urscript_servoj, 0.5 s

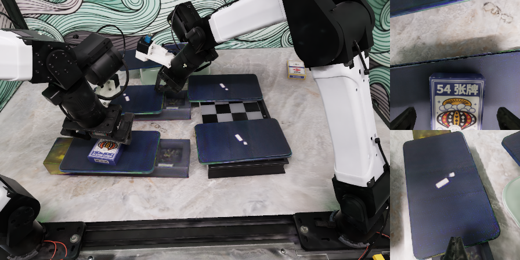R joints 38 122 90 -22 -24 -28, 378 77 86, 18 66 -73, 96 -27 -1, 0. L joints -37 70 44 -50 -7 -25, 199 178 85, 27 -5 -96, -21 -98 0, 90. Camera -218 -13 508, 71 -1 -70, -3 -100 -2
servoj([0.6549, 2.1315, 1.5644, -0.3791, -0.4273, -0.4923]) # right
rq_move(255) # right
servoj([-0.6458, 1.2209, 0.7726, -0.8778, -0.1185, -0.4327]) # left
rq_move(1) # left

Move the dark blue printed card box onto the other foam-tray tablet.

servoj([-0.6475, 1.2361, 0.7330, -0.8486, -0.1037, -0.4292]) # left
rq_move(2) # left
